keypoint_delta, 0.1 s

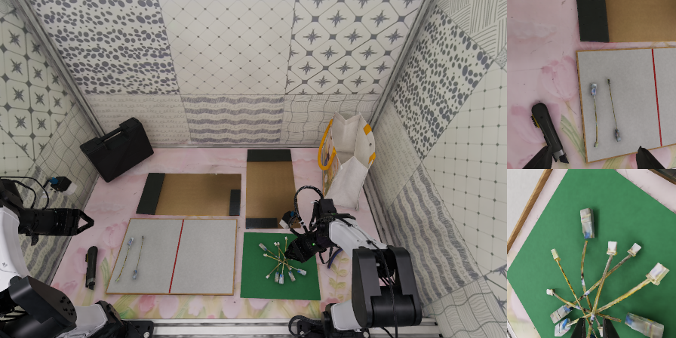R 117 838 333, -59 81 2, 66 46 60, 14. L -479 667 352, 25 87 42, 97 -22 -11, 63. Camera 896, 0 77 63, 100 0 0

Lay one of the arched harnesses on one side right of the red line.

R501498494493494491498501495 L500500500496501501505499500
